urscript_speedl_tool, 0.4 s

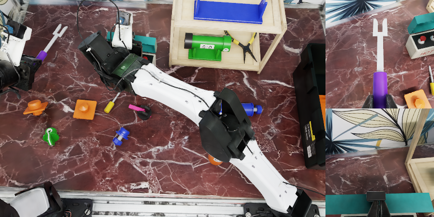R -89 666 514, 16 40 90, 98 2 -18, 0. L -321 611 399, 26 64 72, 92 5 -38, 17. Camera 822, 1 91 41, 100 -1 0

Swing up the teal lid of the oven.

speedl(in_tool([0.009, 0.000, 0.026, -0.01, -0.02, 0.00]), a=5) # right
rq_move(255) # right
speedl(in_tool([0.000, 0.000, 0.000, 0.00, 0.00, 0.00]), a=5) # left
rq_move(255) # left
